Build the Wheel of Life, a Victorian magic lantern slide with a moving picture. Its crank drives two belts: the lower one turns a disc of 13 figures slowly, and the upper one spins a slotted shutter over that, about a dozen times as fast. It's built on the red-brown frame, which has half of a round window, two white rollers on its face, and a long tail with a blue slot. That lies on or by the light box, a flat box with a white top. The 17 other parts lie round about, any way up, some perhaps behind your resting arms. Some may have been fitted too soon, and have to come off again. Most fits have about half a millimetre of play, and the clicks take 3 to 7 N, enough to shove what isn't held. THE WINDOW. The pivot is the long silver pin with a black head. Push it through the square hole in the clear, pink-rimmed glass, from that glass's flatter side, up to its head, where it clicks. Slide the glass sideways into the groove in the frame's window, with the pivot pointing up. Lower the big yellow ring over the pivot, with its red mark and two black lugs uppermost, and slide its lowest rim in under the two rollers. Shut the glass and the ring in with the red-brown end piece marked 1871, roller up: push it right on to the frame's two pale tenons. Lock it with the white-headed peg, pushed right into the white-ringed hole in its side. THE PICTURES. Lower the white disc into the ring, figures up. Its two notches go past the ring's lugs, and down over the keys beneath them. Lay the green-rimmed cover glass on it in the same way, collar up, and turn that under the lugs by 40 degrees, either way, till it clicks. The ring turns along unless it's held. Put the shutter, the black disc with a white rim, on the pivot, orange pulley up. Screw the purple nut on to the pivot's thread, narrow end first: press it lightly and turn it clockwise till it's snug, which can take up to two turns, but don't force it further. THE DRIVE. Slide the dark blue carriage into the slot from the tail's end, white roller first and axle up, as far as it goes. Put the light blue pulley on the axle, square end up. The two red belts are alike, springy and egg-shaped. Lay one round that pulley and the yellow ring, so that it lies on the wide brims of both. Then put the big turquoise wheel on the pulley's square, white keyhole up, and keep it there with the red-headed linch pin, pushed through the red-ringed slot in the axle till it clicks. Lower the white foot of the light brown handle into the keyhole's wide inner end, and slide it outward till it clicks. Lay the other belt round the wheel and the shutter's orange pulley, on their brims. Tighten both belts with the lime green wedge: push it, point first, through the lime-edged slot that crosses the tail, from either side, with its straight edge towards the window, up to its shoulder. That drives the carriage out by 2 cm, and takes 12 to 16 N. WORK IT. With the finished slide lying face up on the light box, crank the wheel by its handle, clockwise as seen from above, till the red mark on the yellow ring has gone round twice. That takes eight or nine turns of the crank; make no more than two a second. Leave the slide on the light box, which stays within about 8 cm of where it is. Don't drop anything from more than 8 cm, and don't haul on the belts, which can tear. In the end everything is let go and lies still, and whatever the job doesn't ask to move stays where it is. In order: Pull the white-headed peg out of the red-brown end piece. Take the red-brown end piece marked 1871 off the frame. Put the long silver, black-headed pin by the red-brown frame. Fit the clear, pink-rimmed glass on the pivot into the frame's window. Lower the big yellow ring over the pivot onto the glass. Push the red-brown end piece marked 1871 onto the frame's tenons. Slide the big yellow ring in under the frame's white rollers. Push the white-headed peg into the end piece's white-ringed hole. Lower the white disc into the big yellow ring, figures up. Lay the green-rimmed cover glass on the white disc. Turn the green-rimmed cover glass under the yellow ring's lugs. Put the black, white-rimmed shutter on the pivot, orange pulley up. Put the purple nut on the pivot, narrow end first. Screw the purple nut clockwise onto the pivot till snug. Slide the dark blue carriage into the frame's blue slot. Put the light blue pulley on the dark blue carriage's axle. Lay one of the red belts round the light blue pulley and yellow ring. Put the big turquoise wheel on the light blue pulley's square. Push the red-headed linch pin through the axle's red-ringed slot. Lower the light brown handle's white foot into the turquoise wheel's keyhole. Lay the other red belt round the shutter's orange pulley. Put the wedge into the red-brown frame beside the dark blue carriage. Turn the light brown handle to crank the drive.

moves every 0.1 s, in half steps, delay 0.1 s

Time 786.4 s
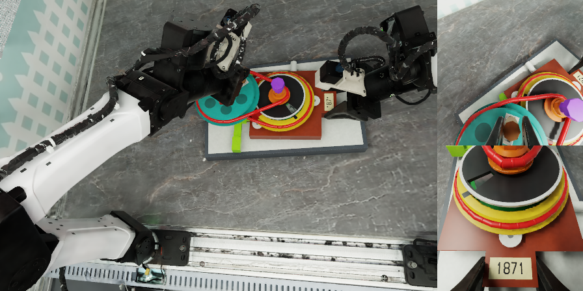C569 R526668325427569505507500600050 L486643336544572554578501437016

L497514430494494502490
L479518425494494502490
L455522431494492506490
L438524440495492510490
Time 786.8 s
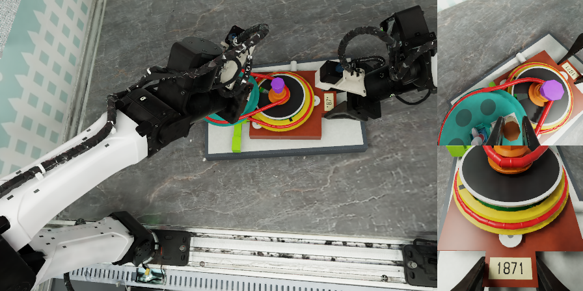C569 R526668325427569505507500600050 L486643326543572555578501438016

L423524457497490512490
L410522472499488512490
L405518494501488512490
L404516511503490512490
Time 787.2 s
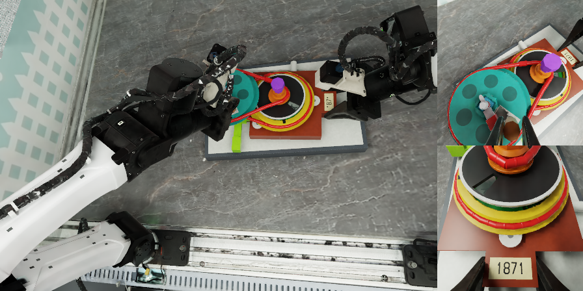C569 R526668325427569505507500600050 L477643321543571556580499440016

L412510534505492514490
L415502552511492513490
L431496571515492513490
L448488586519494513490
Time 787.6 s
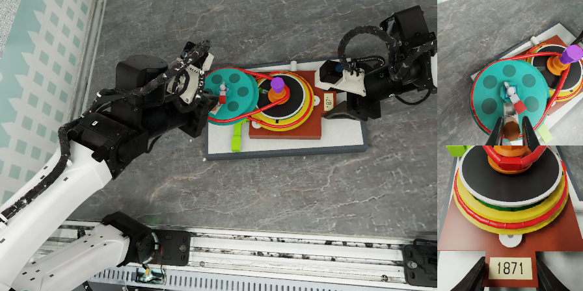C569 R526668325427568505507501600050 L468643325543571555581497441016

L472484594519496511490
L495478599520498507490
L518476591518500503490
L534476580518502499490
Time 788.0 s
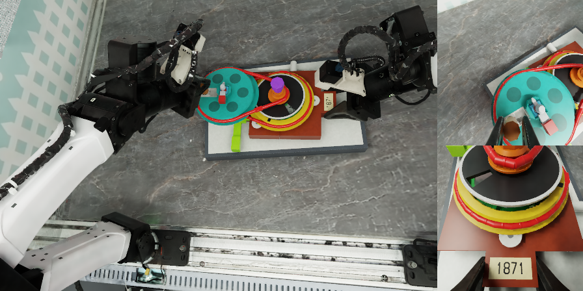C569 R526668325427568505507501600050 L466643336541572557581500441016

L528474562516500499490
L533476546516500497490
L535476536514500497490
L536476534512500497490
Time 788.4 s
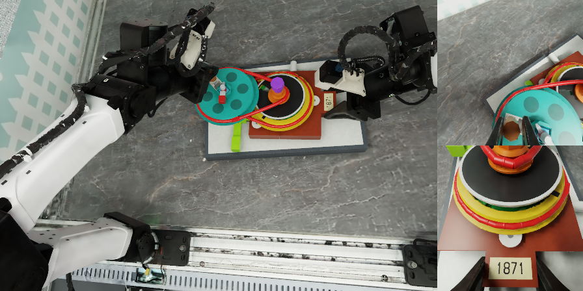C569 R526668325427569505507500600050 L471643340542571557580501440016

L536476530512498495490
L534478526510498495490
L522478523510498495490
L515484519508496497490
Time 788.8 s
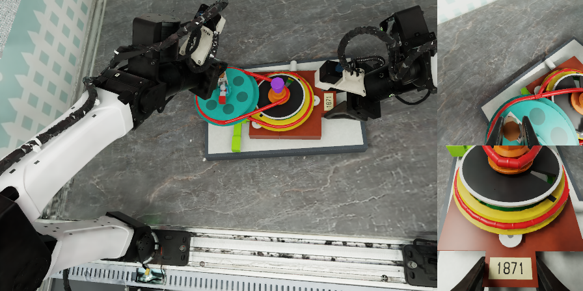C569 R526668325427569505507500600050 L475643342543571556579501439016

L511490515506494500490
L511494511504494502490
L511500509502494504490
L507500508500494502490
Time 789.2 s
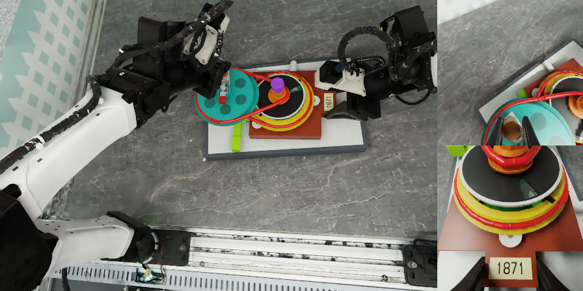C569 R526668325427569505507500600050 L477643342542571557579501439016

L503500508
L499500508
L499500508
L499500508
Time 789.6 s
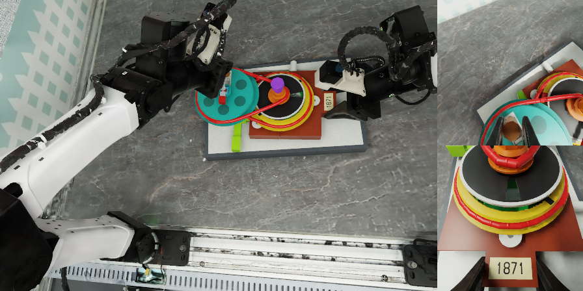C569 R526668325427569505507500600050 L477643342542571557580501440016

L497500508
L495500508
L495500508
L495500508
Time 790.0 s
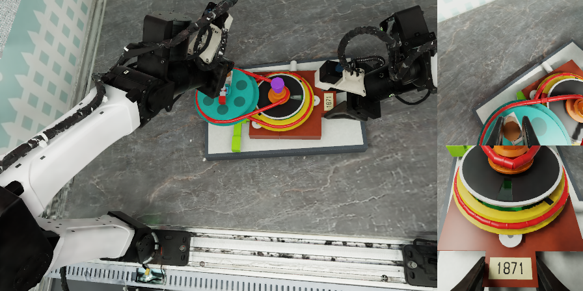C569 R526668325427569505507500600050 L478643342542571556580501440016

L494498506
L494498504
L496498504
L496498504
L496498504
L496498504
L496498504
L496498504
L496498504
L498498504
hold
L522490497504500496490
L543484489505502492490
L558488472503504492490
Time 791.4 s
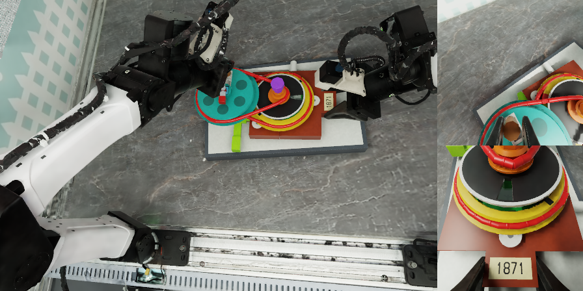C569 R526668325427569505507500600050 L478643342539571558581503442016

L569494455499506490490
L562500436493506492490
L547508421489506493490
L518512415490502497490
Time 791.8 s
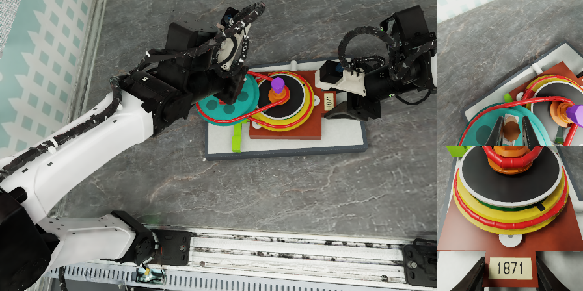C569 R526668325427569505507500600050 L486643337539572558581504441016

L498518406490502497490
L472520408488500501490
L450524413488498505490
L431526431490498507490
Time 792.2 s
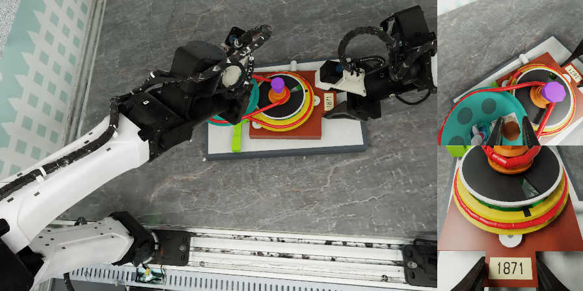C569 R526668325427569505507500600050 L486643326540571558581502441016

L416526446493496511490
L407522466495494510490
L405520484497494512490
L410514510501496510490
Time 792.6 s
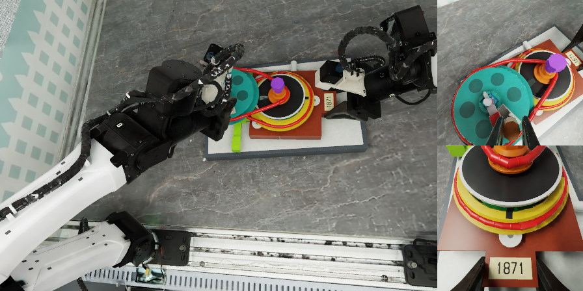C569 R526668325427569505507500600050 L475643321539572558583501444016

L420508528505498510490
L441500544509502507490
L459494553510508505490
L482492561510510503490
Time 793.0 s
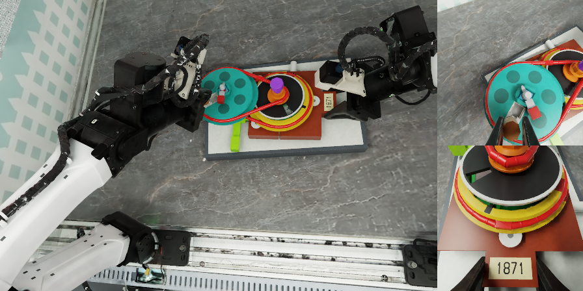C569 R526668325427569505507500600050 L466643328536571560584502446016

L495484571512508501490
L517478573514508499490
L535474570514508497490
L554474558512508493490
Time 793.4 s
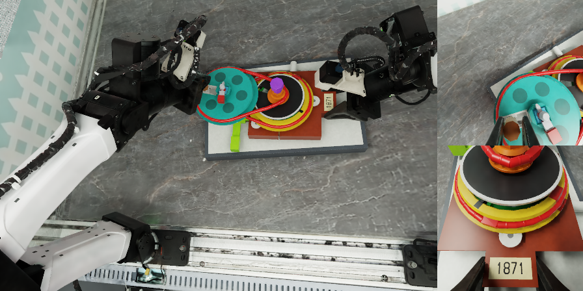C569 R526668325427569505507500600050 L467643337538571559583502444016

L569476545511508491490
L578478527509508491490
L587480508505508490490
L585486484501506490490
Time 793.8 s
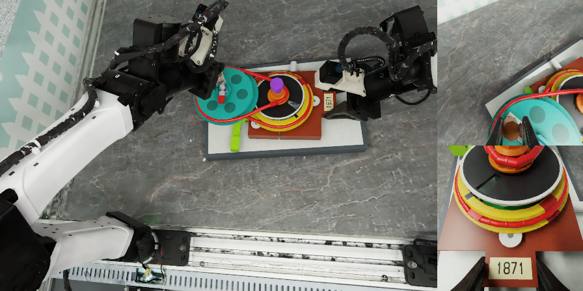C569 R526668325427569505507500600050 L476643342539571559581504442016

L582492464497506488490
L568496445495506490490
L555504430491506493490
L531510420490504495490
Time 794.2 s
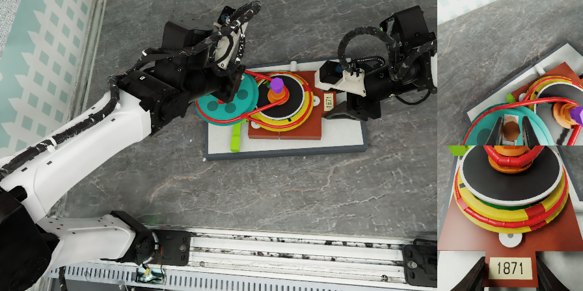C569 R526668325427569505507500600050 L485643338539571559581504441016

L514514409490502495490
L489518402488502497490
L468522406488500501490
L442524420488500505490
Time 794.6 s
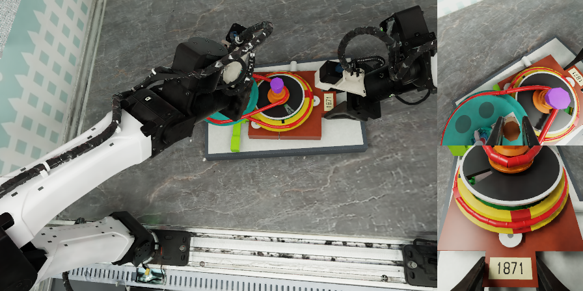C569 R526668325427569505507500600050 L486643327540571558581503441016

L425526433491498509490
L415524456493496511490
L410522472495496510490
L410516498499496510490
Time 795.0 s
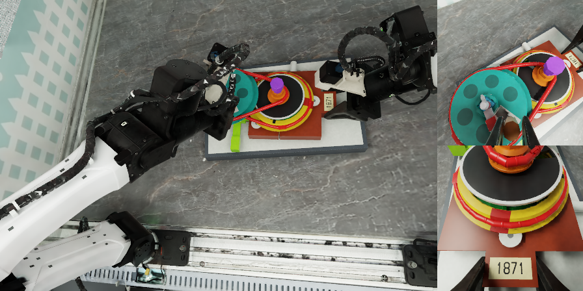C569 R526668325427569505507500600050 L477643321539572558582501443016

L413512516503498510490
L430504537507500508490
L447496550510504505490
L472492558510508503490
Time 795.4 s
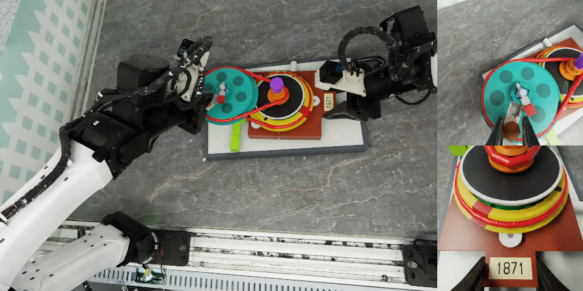C569 R526668325427568505507500600050 L466643327537571560584502446016

L485488569512508503490
L505482572512508501490
L523476573514508499490
L544474561512508495490
